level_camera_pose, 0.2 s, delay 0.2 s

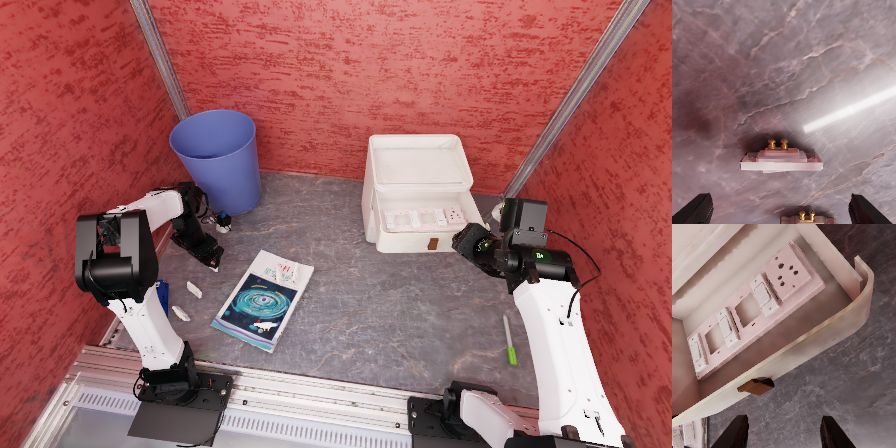R 303 558 394, -4 73 68, 82 41 -40, 41. L -360 766 480, 0 100 -1, 83 -1 -56, 79. Camera 821, 2 78 62, 100 -2 0
R576640349496573568582541460041 L410691370500600499583499444079

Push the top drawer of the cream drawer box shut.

R572638351499550587595526486040 L410691370500600498583499444079
